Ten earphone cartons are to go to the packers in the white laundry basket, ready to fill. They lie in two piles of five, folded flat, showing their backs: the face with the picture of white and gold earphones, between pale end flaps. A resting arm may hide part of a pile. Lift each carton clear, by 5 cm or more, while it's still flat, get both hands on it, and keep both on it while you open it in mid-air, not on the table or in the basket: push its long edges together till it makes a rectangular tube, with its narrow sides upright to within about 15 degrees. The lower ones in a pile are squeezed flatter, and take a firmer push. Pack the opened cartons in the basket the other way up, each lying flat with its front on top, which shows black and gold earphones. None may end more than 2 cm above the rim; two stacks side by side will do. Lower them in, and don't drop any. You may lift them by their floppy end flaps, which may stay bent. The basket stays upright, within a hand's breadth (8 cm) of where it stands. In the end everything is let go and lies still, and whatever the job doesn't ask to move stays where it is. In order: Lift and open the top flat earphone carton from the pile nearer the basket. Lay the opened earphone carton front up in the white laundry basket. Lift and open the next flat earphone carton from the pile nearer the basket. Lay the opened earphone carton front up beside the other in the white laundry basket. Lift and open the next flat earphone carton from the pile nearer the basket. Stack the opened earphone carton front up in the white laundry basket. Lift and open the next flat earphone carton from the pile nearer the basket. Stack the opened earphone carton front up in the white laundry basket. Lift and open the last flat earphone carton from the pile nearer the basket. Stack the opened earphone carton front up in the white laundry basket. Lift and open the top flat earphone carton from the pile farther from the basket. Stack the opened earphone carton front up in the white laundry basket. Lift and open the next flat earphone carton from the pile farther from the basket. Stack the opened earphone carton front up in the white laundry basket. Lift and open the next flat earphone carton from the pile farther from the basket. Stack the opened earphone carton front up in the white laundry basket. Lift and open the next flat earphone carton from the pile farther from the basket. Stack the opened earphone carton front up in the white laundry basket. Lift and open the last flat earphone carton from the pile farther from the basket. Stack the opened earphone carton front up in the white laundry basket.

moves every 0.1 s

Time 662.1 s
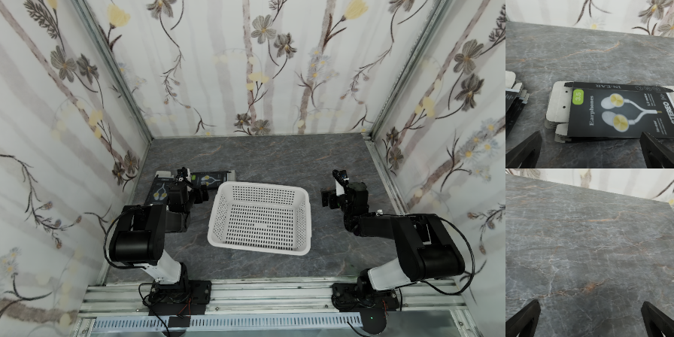C552 R576706383493550586599490513096 L433706390501546589599490504095

R498492502501497501500 L500500503498503502500
R496484505502495502500 L501500506496505503500
R491471509503491504500 L501500511494510505500
R486457514506487505500 L502497517493514507500
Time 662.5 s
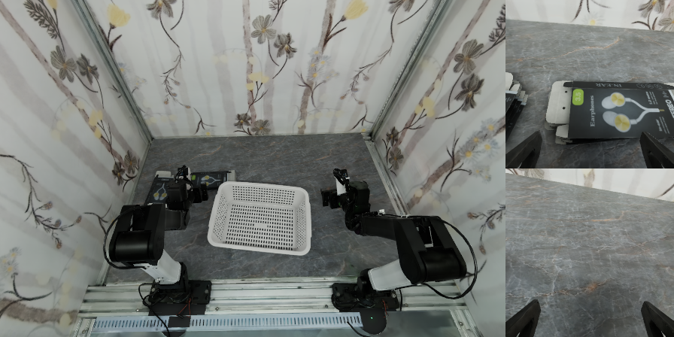C552 R575703384489550586598493517096 L432706392503549587600493501095

R480449515507483506500 L505499518490518509500
R475451512506481506500 L508504516487520510500
R478465507503483505500 L509508509488518508500
R475468504502482505500 L509510507487518509500
